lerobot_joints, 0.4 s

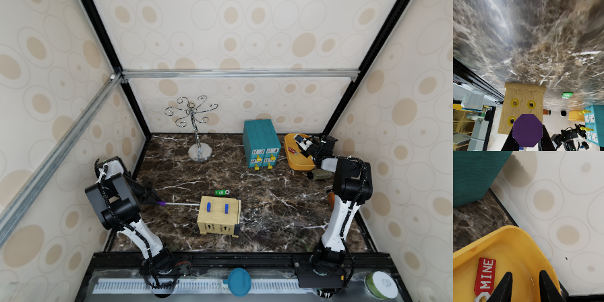R joints -12 124 77 25 -30 -56, 587 -346 115, 89 32 -33, 46 -60 66, 28. L joints 34 105 74 -91 27 -46, 219 365 118, -11 -64 -76, 99 -6 -10, 17. Camera -137 68 883, 65 0 -76, 0 -100 1
{"right_j1.pos": -12.2, "right_j2.pos": 124.3, "right_j3.pos": 76.6, "right_j4.pos": 25.4, "right_j5.pos": -29.6, "right_j6.pos": -56.0, "right_grip.pos": 30, "left_j1.pos": 34.3, "left_j2.pos": 105.2, "left_j3.pos": 74.5, "left_j4.pos": -90.7, "left_j5.pos": 26.9, "left_j6.pos": -46.2, "left_grip.pos": 19}

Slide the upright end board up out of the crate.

{"right_j1.pos": -10.4, "right_j2.pos": 118.4, "right_j3.pos": 71.6, "right_j4.pos": 15.6, "right_j5.pos": -29.0, "right_j6.pos": -57.5, "right_grip.pos": 79, "left_j1.pos": 34.3, "left_j2.pos": 105.2, "left_j3.pos": 74.5, "left_j4.pos": -90.7, "left_j5.pos": 26.9, "left_j6.pos": -46.2, "left_grip.pos": 0}
